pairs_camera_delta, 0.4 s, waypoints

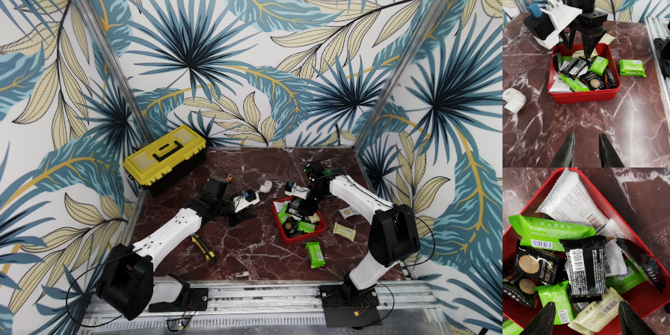R 219 167 895, -22 56 80, 45 -67 59, 59. L 5 168 790, 82 24 53, 18 76 -62, 22. Camera 895, 2 -62 -78

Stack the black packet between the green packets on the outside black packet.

R: position x=-3 y=+29 z=+34 rotation rx=-0.4 ry=+2.2 rz=+0.1 grip=+1 | L: position x=+0 y=+0 z=+0 rotation rx=+0.0 ry=+0.1 rz=+0.0 grip=+1
